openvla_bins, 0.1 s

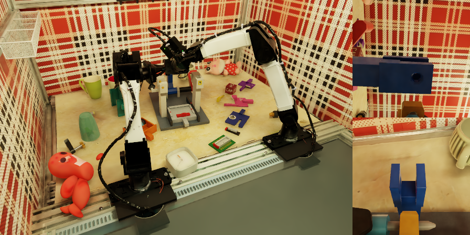R -15 -228 1127, -21 -6 97, 97 -15 20, 49. L -58 -232 1144, 88 -32 36, -7 -83 -56, 13. Camera 640, 0 -82 -58

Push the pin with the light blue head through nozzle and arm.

128 128 128 128 128 128 19 126 128 127 128 128 128 0
